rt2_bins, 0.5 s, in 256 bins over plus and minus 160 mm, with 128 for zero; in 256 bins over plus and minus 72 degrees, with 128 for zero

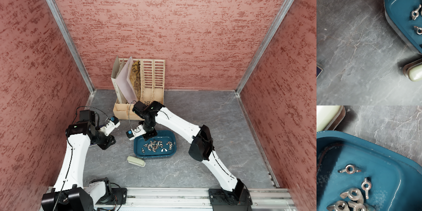R 271 125 115, -8 25 -97, 89 46 4, 25. L 223 288 171, 32 -29 -90, -61 -79 4, 31. Camera -135 51 896, 63 0 -78, 1 -100 0

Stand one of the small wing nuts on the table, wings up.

0 129 137 115 131 128 127 183 128 127 128 128 128 128 168
